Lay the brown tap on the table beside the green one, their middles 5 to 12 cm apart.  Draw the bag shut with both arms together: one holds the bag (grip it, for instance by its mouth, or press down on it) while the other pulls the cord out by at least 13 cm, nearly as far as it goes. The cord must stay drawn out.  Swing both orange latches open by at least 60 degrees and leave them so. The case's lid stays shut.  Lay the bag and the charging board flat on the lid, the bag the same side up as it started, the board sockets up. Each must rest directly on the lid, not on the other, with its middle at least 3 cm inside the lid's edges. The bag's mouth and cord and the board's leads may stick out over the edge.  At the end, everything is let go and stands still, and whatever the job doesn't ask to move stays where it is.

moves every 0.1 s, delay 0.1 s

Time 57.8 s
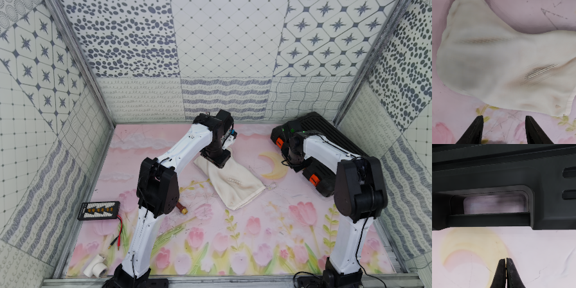C549 R582702395522594527544515412000 L502692391510599513575501433045

R522490472494498495500 L512495502501511500500
R519490476494497495500 L510496500500508499500
R517490478495497496500 L508497498500507499500
R516490479496498496500 L508496498500506499500
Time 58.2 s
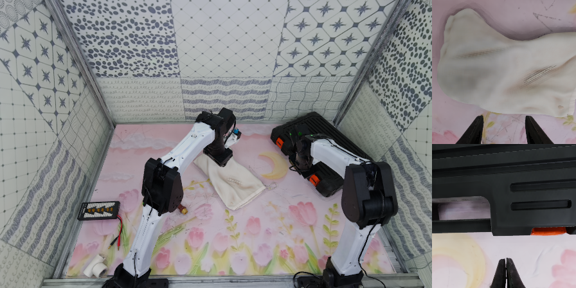C549 R588702387526594521545508411000 L504692393511599513568502427045

R515489481496498496500 L508496499500505499500
R512489484497498497500 L509496500501504499500
R511490487497498497500 L508496499501503499500
R509491489498499498500 L508496498500503499500
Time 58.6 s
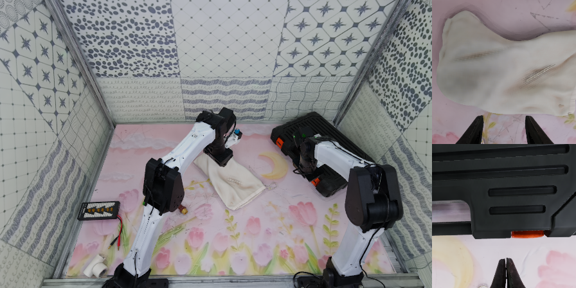C549 R591702383527594519546504411000 L504692393511599513566502425045

R509490489498499498500 L507496499
R509490489498499498500 L507496499
R510490487498499497500 L507497498
R509490488498499497500 L507497498
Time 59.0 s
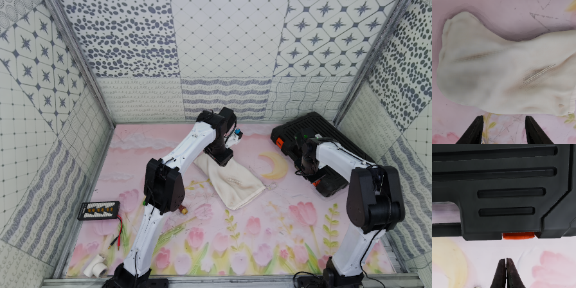C549 R592702381528595517546502411000 L505692393511599512566502425045

R508490490499499498500 L506497499
R506490493 L505498499
R506490494 L502499499
R505490495
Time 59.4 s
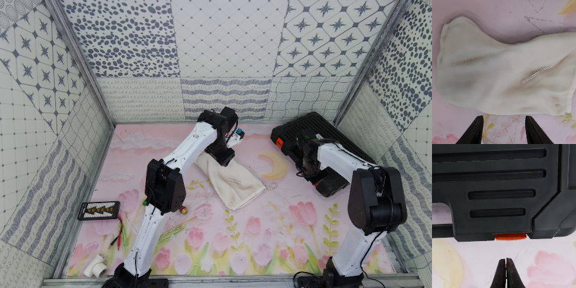C549 R593702380529594516546501411000 L506691393512598512564502424045

R505491496
R504492496
R503496497
R501499498
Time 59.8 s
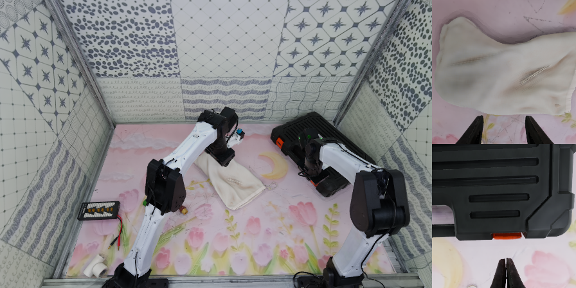C549 R594700379529594517546501411000 L506691393512598512564502423045

hold
hold
hold
hold
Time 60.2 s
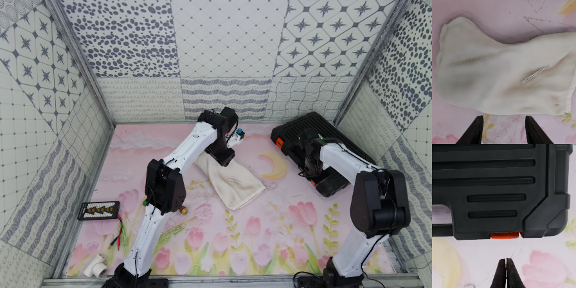C549 R594700378530594516547500412000 L506691393512598512564502423045

R505503503
R509505505
R512506507
R512507508
R510508509
R509509510
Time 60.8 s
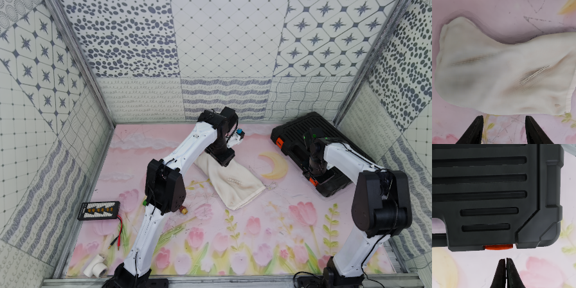C549 R599700378530594515546500411000 L506691393512598512564502423045

R504509510
R501510509
R499511509
R499511509
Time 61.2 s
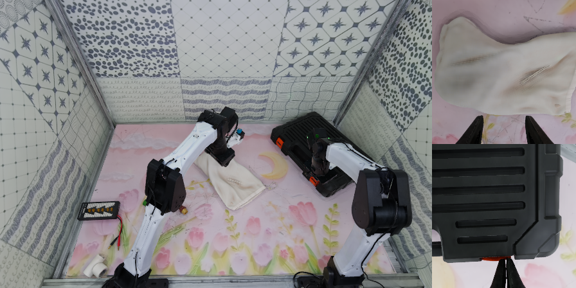C549 R601701379531594515546499411000 L506691393512598512564502423045

R499513508
R498516506
R498516505
R499516505
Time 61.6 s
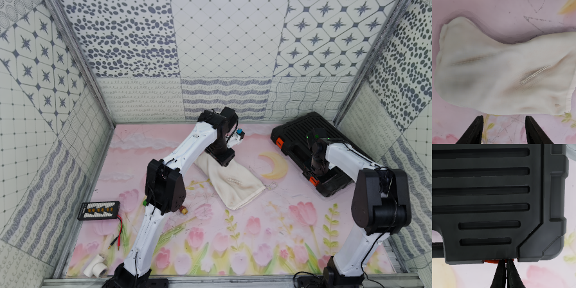C549 R601702380530594516547500412000 L506691393512599512564502423045

R499514506
R500513506
R500513506
R499513506
R499513506
R500513506
R500513506
R499513506
R499513506
R499517507
R499521508
R497522507
R495523506
R491524504
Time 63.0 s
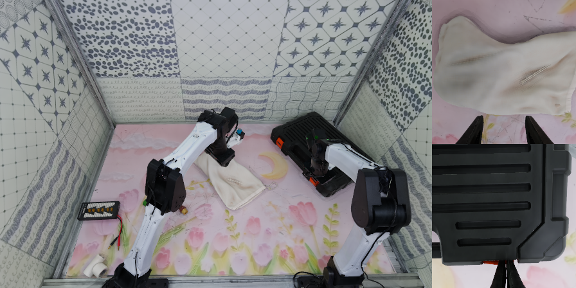C549 R601702380531594516547499412000 L506691393512599512564502423045

R488524502
R484525500
R482526497499501504500
R479528495498501505500
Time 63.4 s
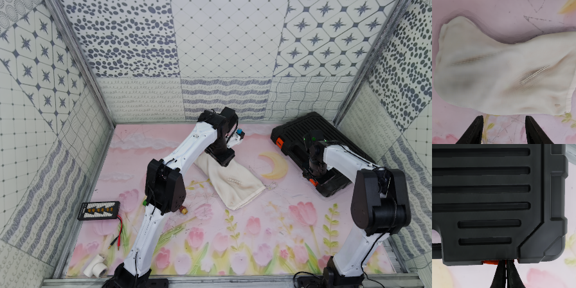C549 R601702380535592517547499412000 L506691393512599512564502423045

R475530493497501507500
R472535491496500508500
R470538490496500510500
R469540490495500511500
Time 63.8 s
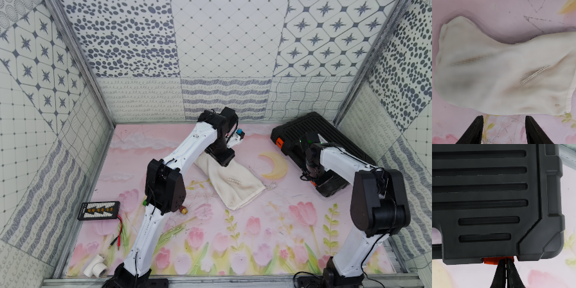C549 R600702379540590519546498411000 L506691393512599512564502423045

R474539492495500512500
R481536497497501510500
R490525503500503506500
R493515504502503504500
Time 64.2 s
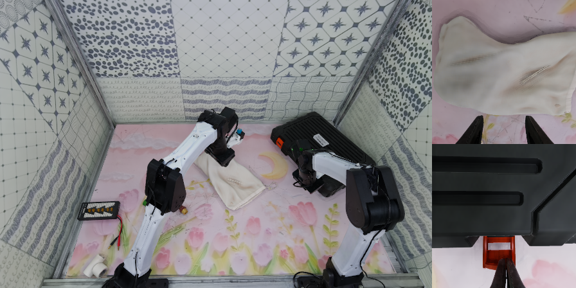C549 R593712376532593515549497413000 L506691393512599512564502423045

R494512504502503503500
R494511502501502503500
R495511502500502503500
R495510501500502503500
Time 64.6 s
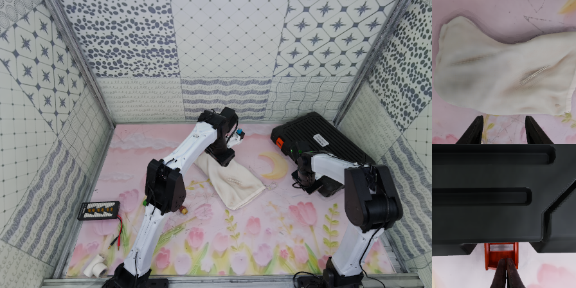C549 R592714376532593516548498412000 L506691393512599512564502423045

R495509501500502503500
R495509501500502503500
R495509501500502503500
R495509501500502503500
R495510501500501503500
R495509501500501503500
R495509501500501503500
R494500501500501503500
R495490500500501503500
R490476507500501503500
R486462515501501503500
R481460528502502503500
R477469531502501503500
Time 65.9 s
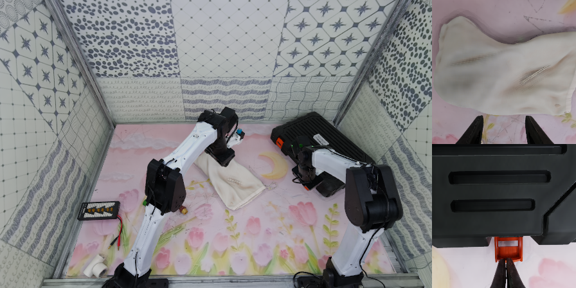C549 R591707380532593517548500412000 L506691393512599512564502423045

R476483527499501503500
R477496526499501504500
R478500530501502505500
R477500534504501506500
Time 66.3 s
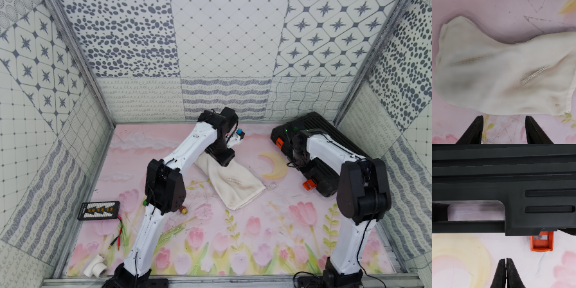C549 R586700392530593522548505412000 L506691393512599512564502423045

R476500538506501507500
R474501540508501508500
R474501542508501508500
R473501543509500508500
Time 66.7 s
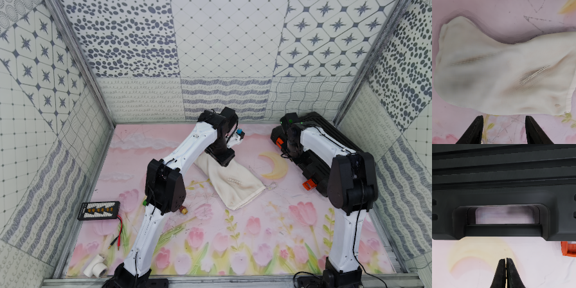C549 R582700404527593527547512412000 L506691393512599512564502423045

R473501544509500508500
R474501541509500508500
R478500532507500507500
R480501527506500507500
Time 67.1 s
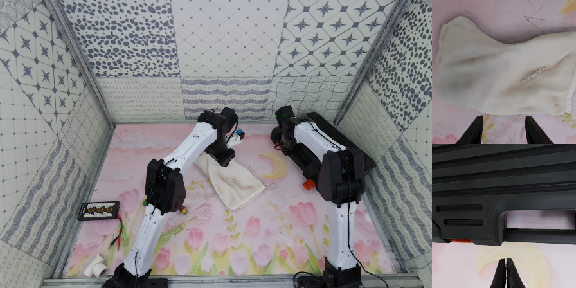C549 R577700416523591534546521414000 L506691393512599512564502423045

R481500523506500506500
R481500523506500506500
R482501520505500506500
R482501518504500505500
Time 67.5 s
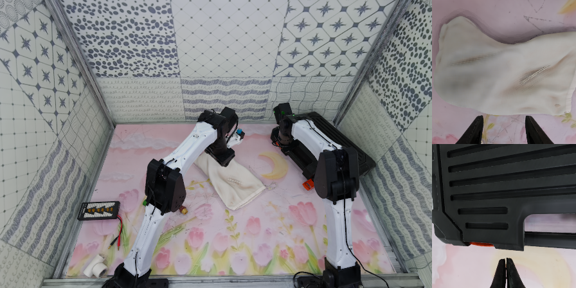C549 R575700422521590539545526415000 L506691393512599512564502423045

R483501516504500505500
R485501511503499504500
R485501510502499504500
R485501512503499505500
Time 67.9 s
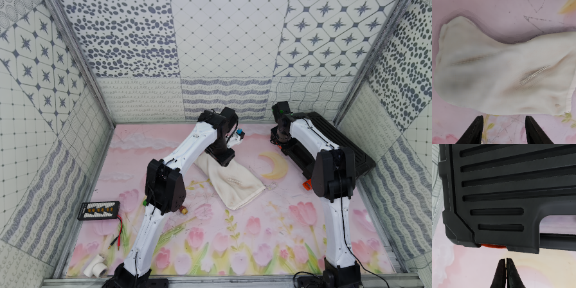C549 R573700426519589541545529415000 L506691393512599512564502423045

R485501514503499505500
R486503511502500504500
R486502509502500504500
R487502505501500504500
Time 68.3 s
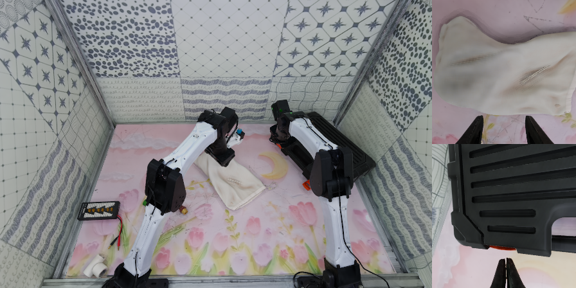C549 R573700428518589542545531416000 L506691393512599512564502423045

R488502503501499504500
R488502503501499503500
R488502503501499503500
R489502503501499503500
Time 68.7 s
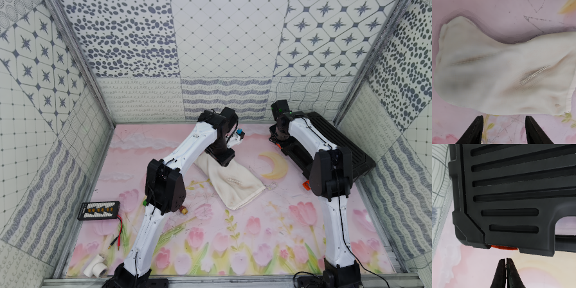C549 R572700428518589543544532416000 L506691393512599512564502423045

R493501504
R497500503
R500499503
R501499502
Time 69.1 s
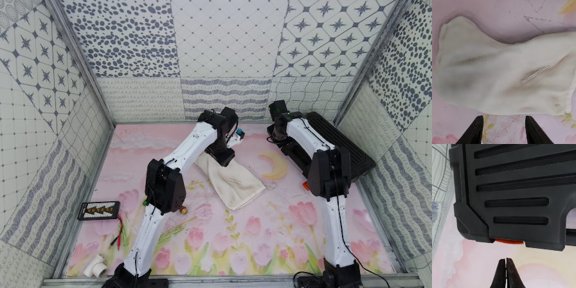C549 R569701429515589543544533417000 L506691393512599512564502423045

R502499501
hold
hold
R502500500
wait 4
R505501501
R508502503
R509502504
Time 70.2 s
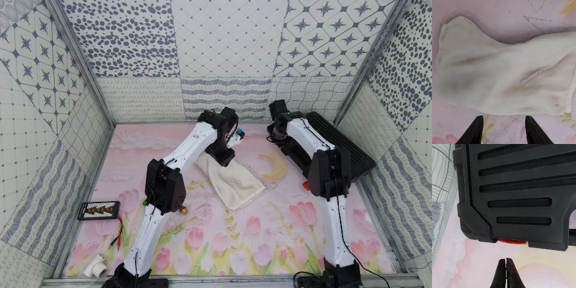C549 R569700430515589544544534417000 L506691393512599512564502423045

R511502505
R510502504
R509502504
R506505502
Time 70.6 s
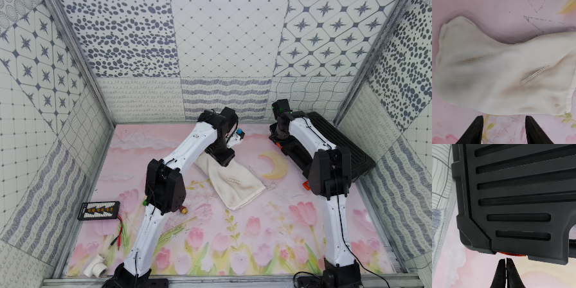C549 R572701431515588544543534416000 L506691393512599512564502423045

R504508501
R502511499
R501514498
R502516496
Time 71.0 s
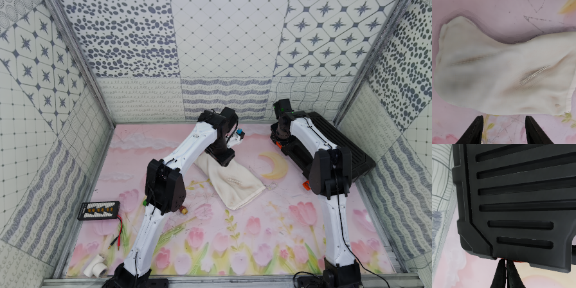C549 R573701432514588545543535417000 L506691393512599512564502423045

R503514495
R503517494497499498500
R503519493497499498500
R503521493497499498500
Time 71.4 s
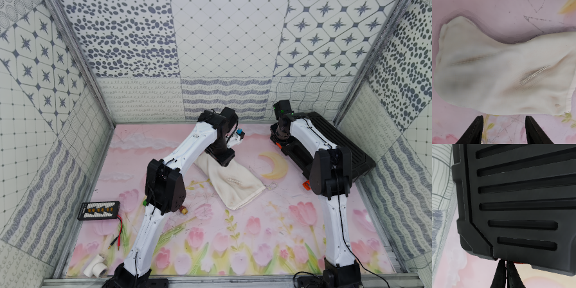C549 R573702433514588546543537418000 L506691393512599512564502423045

R503521492496499498500
R504521491495499497500
R504521491495499497500
R504521491495499497500
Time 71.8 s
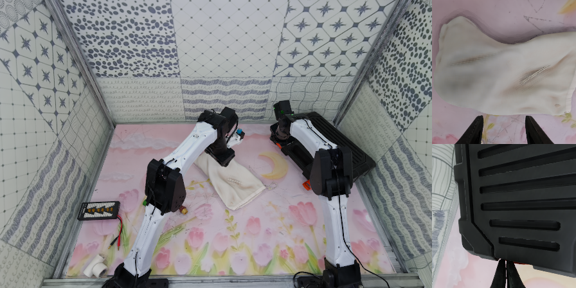C549 R572702433513587547543538418000 L506691393512599512564502423045

R504521491495499497500
R504521490494499497500
R505521490494499497500
R505521490494500497500
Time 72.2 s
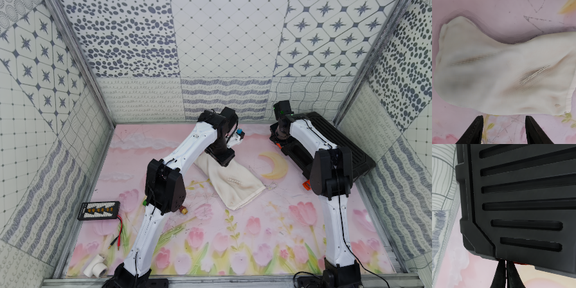C549 R572702433513587548543539418000 L506691393512599512564502423045

R506524488494500498500
R507528485494500498500
R505529484494500498500
R503529482493500497500
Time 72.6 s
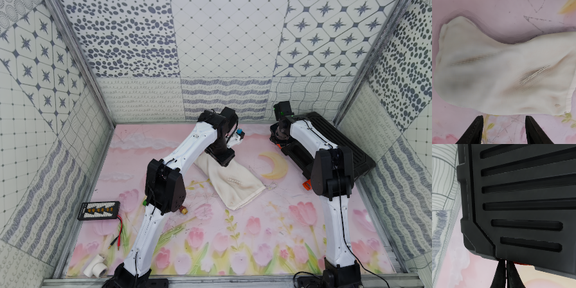C549 R572702433513586550543541419000 L506691393512599512564502423045

R500530480491500497500
R497531478490500497500
R494531477490500497500
R492532477489500498500
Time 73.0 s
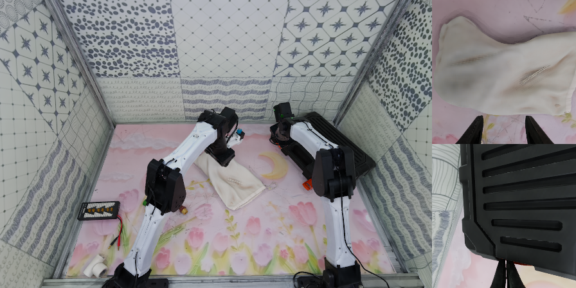C549 R572702433514584552543542420000 L506691393512599512564502423045

R487533476489500499500
R482535476488499500500
R483535476488499500500
R482538477488498501500
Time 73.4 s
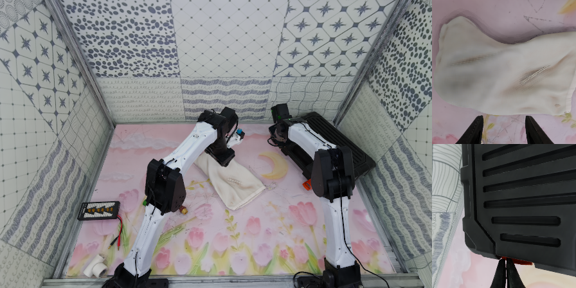C549 R571702433517583553543542420000 L506691393512599512564502423045

R484539478488498501500
R488538480489499501500
R494535483490500500500
R497529486492501500500
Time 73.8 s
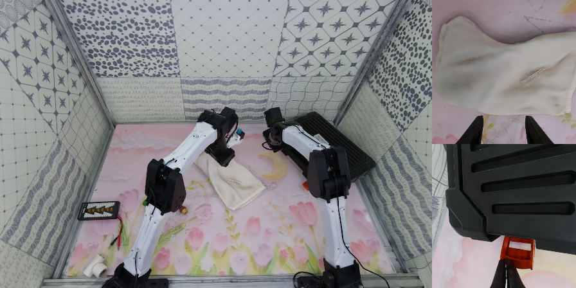C549 R565708430514586549545538419000 L506691393512599512564502423045

R499522489494501500500
R499515490496502500500
R500512492497501500500
R501511493497501500500
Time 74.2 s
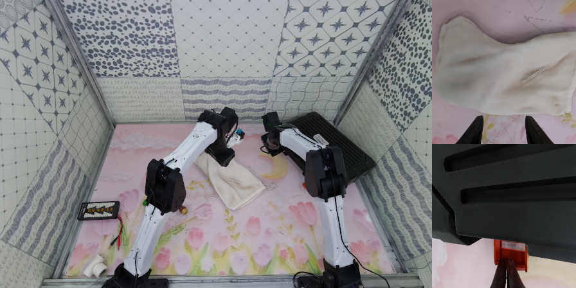C549 R564713428515588546545535418000 L506691393512599512564502423045

R502509494497501500500
R502508494
R501508494
R501508494
R501508494
R501508494
R501508494
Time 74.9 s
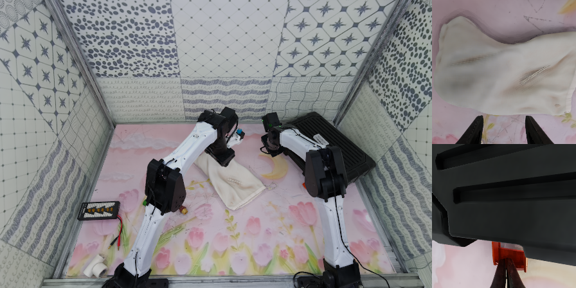C549 R564713428515588546544535418000 L506691393512599512564502423045

R501508494
R500497494
R498486494
R498475491496497499500
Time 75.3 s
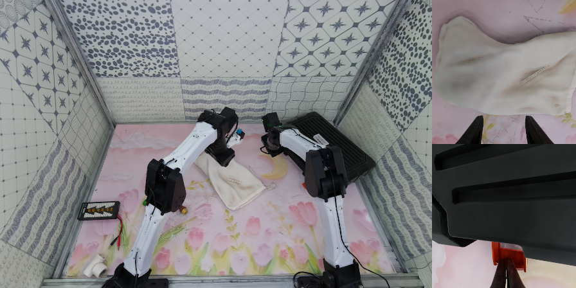C549 R564713428515588545544535417000 L506691393512599512564502423045

R498463489496494499500
R498457486495487500500
R498451483495481500500
R499446481495476501500
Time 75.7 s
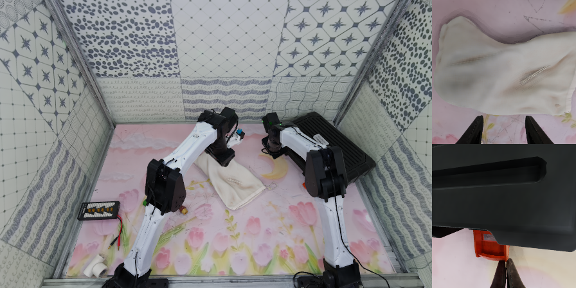C549 R565714422514592535549524416000 L506691393512599512564502423045

R499442480496474501500
R501447478496473501500
R501456475495472500500
R500465473495471499500
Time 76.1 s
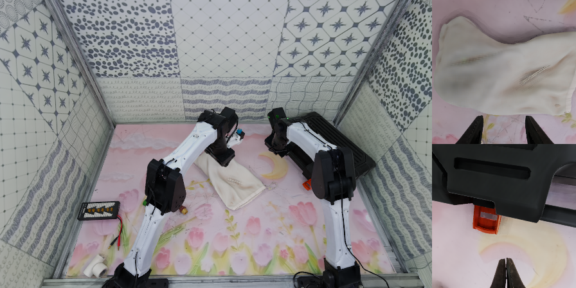C549 R565705415507596529566517427000 L506691393512599512564502423045

R500469472495470499500
R500470473496470499500
R500468475497470499500
R501468476498470499500
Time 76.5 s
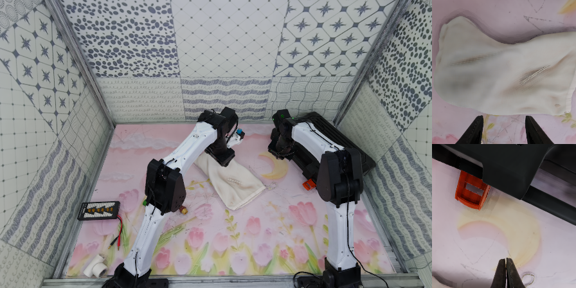C549 R566704405502598518583508444000 L506691393512599512564502423045

R501468475498470499500
R501469474497470499500
R501470474497471499500
R500472475497471499500
